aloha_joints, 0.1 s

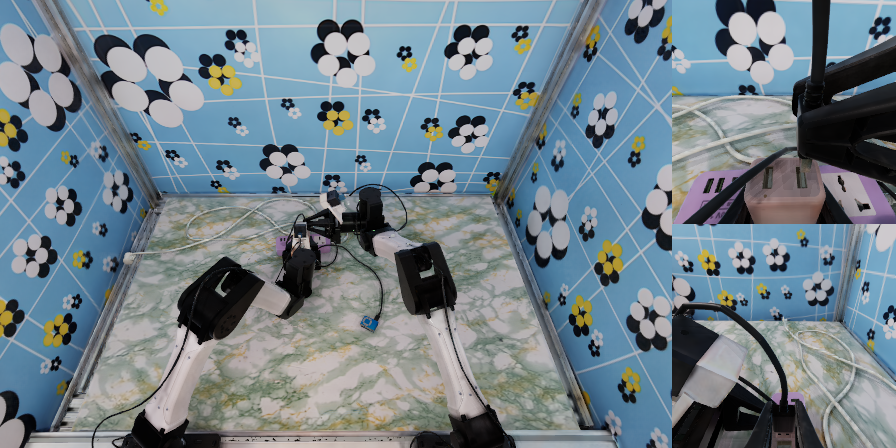R joints 18 154 115 33 -73 -6, 526 41 120, -2 100 -3, 100 2 -1, 14. L joints -35 136 70 52 -37 -8, 520 61 54, 98 5 -20, 4 -100 -2, 41. Camera -123 -45 893, 64 1 -77, 1 -100 -1
[-0.619, 2.370, 1.215, 0.916, -0.652, -0.137, 0.44, 0.321, 2.690, 2.015, 0.572, -1.272, -0.098, 0.15]

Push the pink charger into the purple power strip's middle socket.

[-0.621, 2.369, 1.217, 0.894, -0.656, -0.134, 0.00, 0.321, 2.710, 2.015, 0.588, -1.272, -0.098, 0.00]
